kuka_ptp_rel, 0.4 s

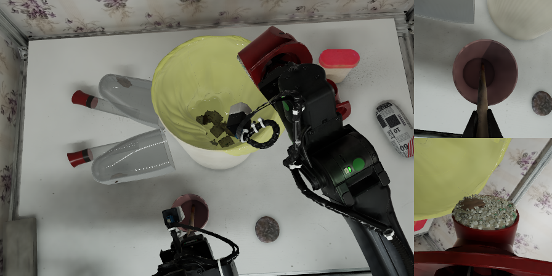R joints 28 104 124 -54 14 -109, 443 -102 399, 83 18 -52, 35 56 75, 19. L joints -73 83 60 -57 -30 -89, 157 64 132, 53 1 -85, 26 -95 15, 9. Camera 152 -1 1013, 26 3 -97, 0 -100 -3

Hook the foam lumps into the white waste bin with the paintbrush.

R: GRIP(0.0)
L: PTP_REL {A1 -3.30, A2 -8.92, A3 3.09, A4 -9.10, A5 -1.59, A6 -3.57}
L: GRIP(0.0)
